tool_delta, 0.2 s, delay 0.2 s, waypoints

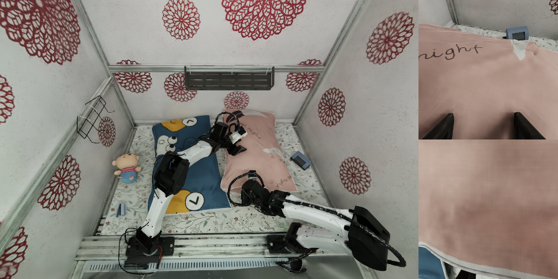R 182 814 349, -21 80 56, 98 19 10, 24. L 180 733 586, 84 46 28, 30 1 -95, 64. Camera 882, 0 76 65, 100 -1 0

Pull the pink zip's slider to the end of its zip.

R501426512501505506497 L477501507500492496501
